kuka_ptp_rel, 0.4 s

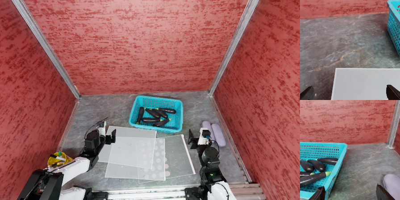R joints 7 34 3 25 6 4, 283 -293 176, 99 -1 -10, -1 -100 -4, 63. L joints -11 77 19 33 -3 -2, 353 238 100, 89 -13 -43, -15 -99 0, 91. Camera -62 -28 881, 64 -1 -77, -4 -100 -1

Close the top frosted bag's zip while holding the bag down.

R: PTP_REL {A1 37.22, A2 32.21, A3 17.22, A4 -27.58, A5 26.25, A6 35.20}
R: GRIP(40.2)
L: PTP_REL {A1 -10.48, A2 3.76, A3 10.85, A4 -19.24, A5 9.10, A6 8.85}
L: GRIP(80.2)
